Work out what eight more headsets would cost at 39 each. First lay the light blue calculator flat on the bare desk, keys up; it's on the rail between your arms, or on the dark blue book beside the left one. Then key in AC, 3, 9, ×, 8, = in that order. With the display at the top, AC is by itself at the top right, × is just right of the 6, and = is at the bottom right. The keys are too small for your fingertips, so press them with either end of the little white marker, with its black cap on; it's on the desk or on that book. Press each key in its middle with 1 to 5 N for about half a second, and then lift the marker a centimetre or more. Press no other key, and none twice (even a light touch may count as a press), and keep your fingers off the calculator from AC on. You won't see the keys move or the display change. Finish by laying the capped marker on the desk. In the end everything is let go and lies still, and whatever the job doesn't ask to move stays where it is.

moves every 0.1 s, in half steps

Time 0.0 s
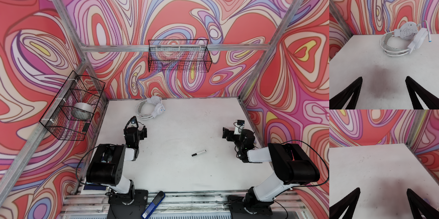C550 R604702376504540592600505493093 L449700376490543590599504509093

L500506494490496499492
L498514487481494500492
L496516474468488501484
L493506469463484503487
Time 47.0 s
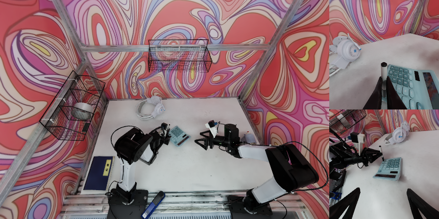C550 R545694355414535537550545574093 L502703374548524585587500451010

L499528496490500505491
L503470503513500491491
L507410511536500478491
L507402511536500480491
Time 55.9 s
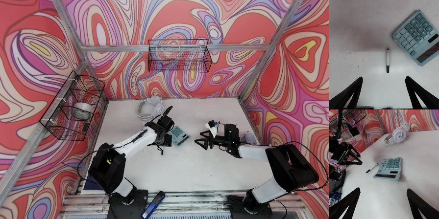C550 R545694355414535537550545574093 L488697346499596527600501497092

hold
hold
hold
hold
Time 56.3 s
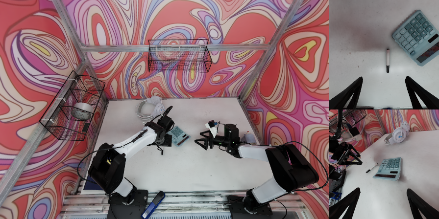C550 R545694355414535537550545574093 L488697346499596527600501497092

done
